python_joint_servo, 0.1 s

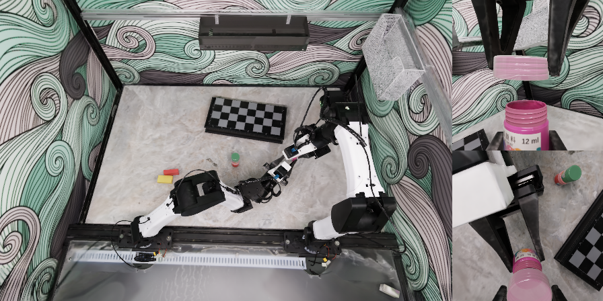R joints 2 87 92 -91 -22 -118, 257 -230 244, 5 38 -92, 85 47 24, 33. L joints -69 136 69 83 -26 21, 262 -215 178, 70 -67 26, -63 -74 -23, 32. Camera -140 -16 995, 46 3 -89, 3 -100 -2
right.servo_j([0.037, 1.519, 1.603, -1.590, -0.391, -2.057])
right.gripper.move(0.033)
left.servo_j([-1.207, 2.379, 1.208, 1.457, -0.447, 0.370])
left.gripper.move(0.032)

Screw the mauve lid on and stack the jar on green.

right.servo_j([0.037, 1.521, 1.603, -1.590, -0.391, -2.057])
right.gripper.move(0.000)
left.servo_j([-1.206, 2.382, 1.209, 1.454, -0.440, 0.366])
left.gripper.move(0.000)
